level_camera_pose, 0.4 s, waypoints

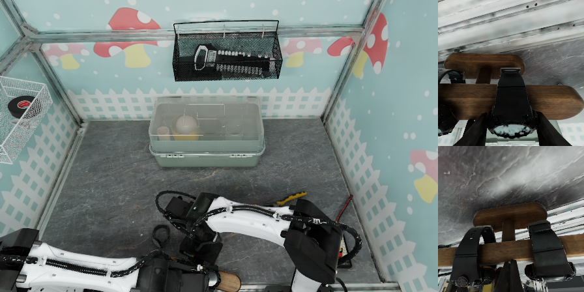R -58 785 197, -13 94 -32, 91 -1 -41, 0. L -109 786 183, 9 90 42, -98 0 21, 52. Camera 886, 0 78 62, 100 0 0
R485696299487594468591499459000 L473696296509590542402500521052

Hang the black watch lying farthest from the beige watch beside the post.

R485699299487594468591499459000 L473696296508590542402499521064
